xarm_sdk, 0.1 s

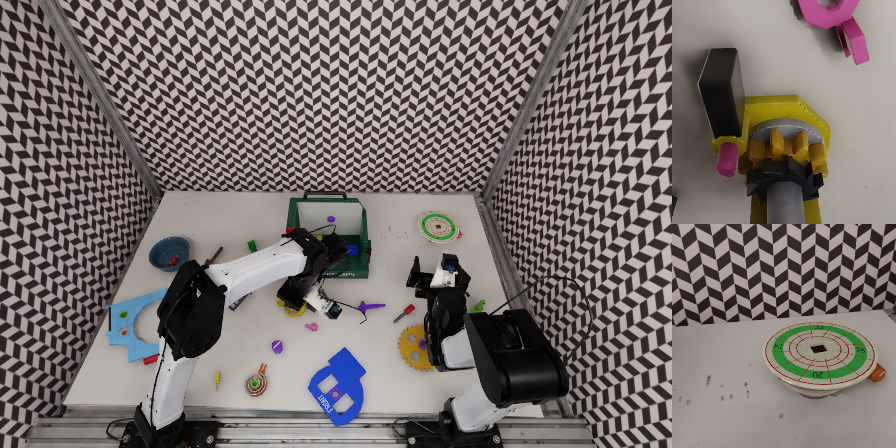R 368 -307 134, 99 -13 -10, -13 -99 -3, 94. L 306 53 73, 12 25 -96, -85 52 3, 43. Camera -109 -52 870, 64 0 -77, 0 -100 0
right.set_servo_cartesian([368.3, -306.7, 134.4, -164.6, -83.9, -22.7])
right.set_gripper_position(850)
left.set_servo_cartesian([305.7, 53.2, 72.7, 178.3, 16.0, -121.8])
left.set_gripper_position(385)

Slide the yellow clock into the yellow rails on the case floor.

left.set_servo_cartesian([310.1, 55.3, 72.5, 180.8, 15.0, -120.8])
left.set_gripper_position(388)
